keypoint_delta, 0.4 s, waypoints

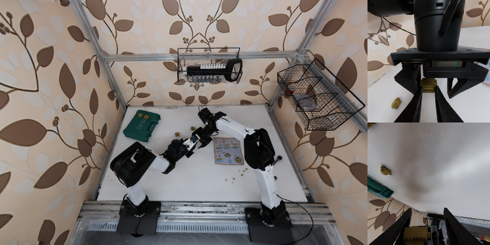R 44 794 485, -50 86 -8, 63 30 -71, 60. L 33 769 481, 63 31 71, 63 33 -70, 25. Camera 881, -3 78 63, 100 4 0

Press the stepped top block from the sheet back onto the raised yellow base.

R509483502495497506501502500 L489519490474517511505534477
